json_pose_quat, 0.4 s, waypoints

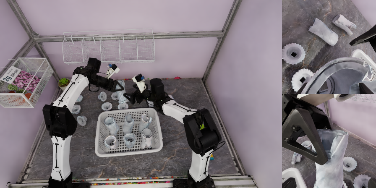R 450 0 229, 49 84 -22, 83 -53 -17, 88. L 481 65 222, 15 -77 -62, -68 -54 50, 55. Camera -116 -50 876, 64 -1 -77, -3 -100 -1
{"right": {"position": [0.450, 0.000, 0.229], "rotation": [0.359, -0.709, -0.327, -0.511], "gripper": 0.088}, "left": {"position": [0.481, 0.065, 0.222], "rotation": [0.376, 0.848, -0.301, 0.222], "gripper": 0.055}}

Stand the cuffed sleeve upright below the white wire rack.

{"right": {"position": [0.439, -0.059, 0.225], "rotation": [0.253, -0.761, -0.303, -0.515], "gripper": 0.089}, "left": {"position": [0.494, 0.125, 0.262], "rotation": [0.244, 0.872, -0.268, 0.328], "gripper": 0.014}}
